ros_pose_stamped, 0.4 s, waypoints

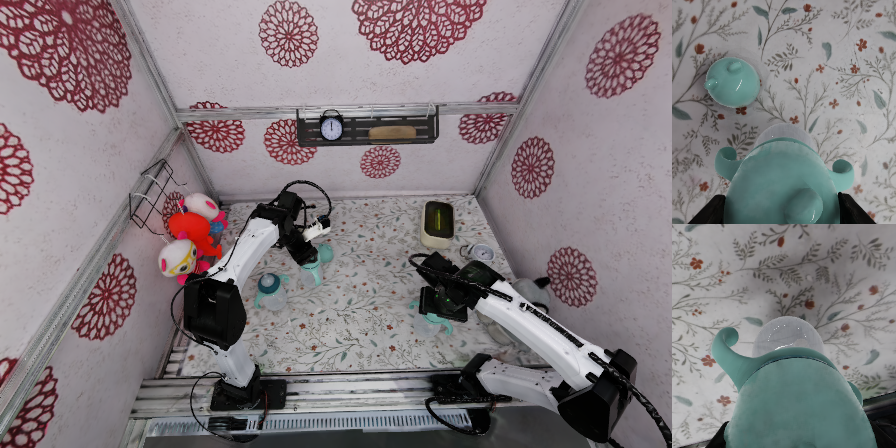R 166 -216 158, 19 -6 -98, -25 -97 1, 66. L 358 140 174, 20 -34 -92, -86 -51 0, 63. Camera -138 54 895, 64 0 -76, -3 -100 -2
right_pose: {position: {x: 0.1657, y: -0.2162, z: 0.1577}, orientation: {x: 0.987, y: -0.126, z: 0.101, w: 0.017}}
right_gripper: {position: 0.0664}
left_pose: {position: {x: 0.3576, y: 0.1397, z: 0.1736}, orientation: {x: 0.851, y: -0.485, z: 0.175, w: 0.100}}
left_gripper: {position: 0.0633}

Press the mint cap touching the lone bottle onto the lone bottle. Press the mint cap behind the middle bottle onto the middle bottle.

right_pose: {position: {x: 0.1637, y: -0.2181, z: 0.1537}, orientation: {x: 0.986, y: -0.126, z: 0.104, w: 0.016}}
right_gripper: {position: 0.0826}
left_pose: {position: {x: 0.3556, y: 0.1398, z: 0.1736}, orientation: {x: 0.848, y: -0.489, z: 0.176, w: 0.102}}
left_gripper: {position: 0.0829}
